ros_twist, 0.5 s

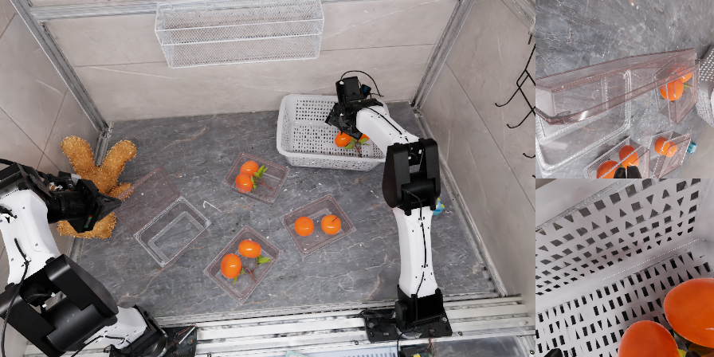R 591 -264 94, 58 -15 -80, -51 -83 -21, 71. L 284 370 215, 46 -49 -74, 51 -54 67, 0. Camera -126 24 889, 55 -2 -83, -7 -100 -2

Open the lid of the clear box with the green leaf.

right_twist: {linear: {x: -0.052, y: 0.109, z: 0.044}, angular: {x: -0.23, y: 0.02, z: 0.38}}
right_gripper: {position: 0.072}
left_twist: {linear: {x: 0.000, y: 0.000, z: 0.000}, angular: {x: 0.00, y: 0.00, z: 0.00}}
left_gripper: {position: 0.000}
